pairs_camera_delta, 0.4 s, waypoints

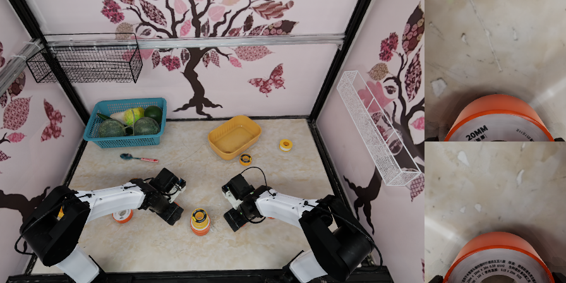R 101 279 877, -13 48 87, 82 -45 37, 80. L -161 264 897, 16 48 86, 80 45 -40, 80. Camera 875, -2 -64 -76

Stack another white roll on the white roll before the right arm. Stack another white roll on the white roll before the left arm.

R: position x=+1 y=+0 z=+0 rotation rx=+0.1 ry=+0.2 rz=-0.1 grip=-19 | L: rotation rx=+0.0 ry=+0.1 rz=+0.1 grip=-19
